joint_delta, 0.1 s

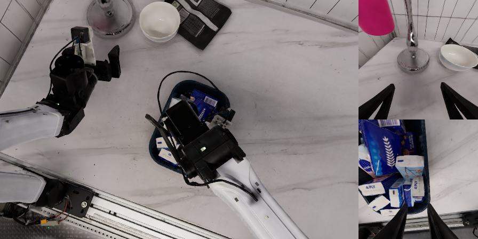R joints 54 105 85 -67 4 66, 216 -30 106, 9 -1 -100, -21 -98 -1, 36. L joints -2 92 25 43 -13 -7, 400 321 83, 90 17 -40, 20 -98 3, 90. Camera 145 0 751, 20 7 -98, 34 -94 0

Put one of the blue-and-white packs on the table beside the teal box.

R496486475531495493501
